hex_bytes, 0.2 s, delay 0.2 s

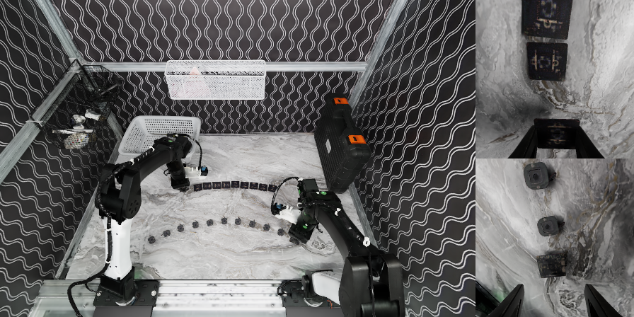R 215 806 312, -9 100 4, 52 1 85, 61. L -234 830 519, 3 100 -1, 24 -2 -97, 37. Camera 879, 0 78 63, 100 0 0

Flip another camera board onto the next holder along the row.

9287CA7A48B49778EA49589488775D846999824A8D
